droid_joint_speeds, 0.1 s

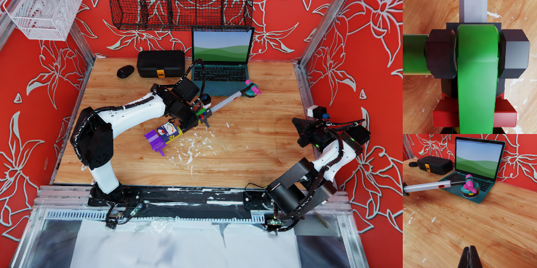R joints -53 67 46 -49 -72 -71, 250 -373 201, 82 50 -29, 52 -86 0, 0. L joints -42 103 81 -45 7 13, 295 5 106, 20 -34 -92, -84 -55 2, 33. Camera -154 -33 869, 46 0 -89, 2 -100 1

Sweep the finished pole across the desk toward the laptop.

[0.00, 0.00, 0.00, 0.00, 0.00, 0.00, 1.00, 0.02, 0.11, 0.14, 0.00, -0.20, -0.45, 0.78]
